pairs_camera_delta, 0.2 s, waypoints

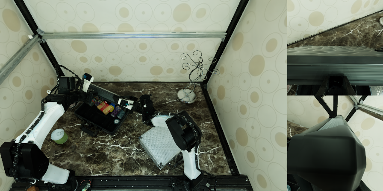R -140 33 885, -89 -29 34, 33 -94 5, 51. L -285 -14 840, 37 -14 92, 89 35 -31, 24. Camera 892, 1 -64 -77

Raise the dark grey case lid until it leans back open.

R: position x=+2 y=-3 z=+0 rotation rx=+0.1 ry=+0.2 rz=+0.2 grip=-5 | L: position x=-5 y=+5 z=-10 rotation rx=-0.7 ry=-1.2 rz=+1.0 grip=+1
